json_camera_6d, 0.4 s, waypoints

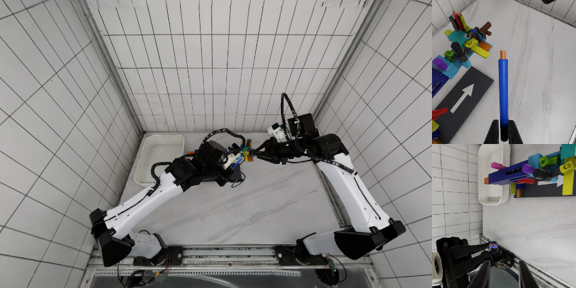R 160 40 667, -71 19 68, 67 45 58, 26. L 56 102 690, 60 10 79, 59 61 -53, 6. Camera 893, 0 -65 -76
{"right": {"position": [0.160, 0.040, 0.667], "rotation": [0.196, -0.872, 0.449, 0.673, 0.453, 0.585], "gripper": 0.026}, "left": {"position": [0.056, 0.102, 0.690], "rotation": [0.541, -0.783, -0.306, 0.589, 0.613, -0.526], "gripper": 0.006}}

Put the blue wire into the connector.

{"right": {"position": [0.140, 0.047, 0.657], "rotation": [0.131, -0.886, 0.444, 0.686, 0.405, 0.605], "gripper": 0.027}, "left": {"position": [0.061, 0.094, 0.688], "rotation": [0.525, -0.779, -0.342, 0.581, 0.622, -0.525], "gripper": 0.000}}
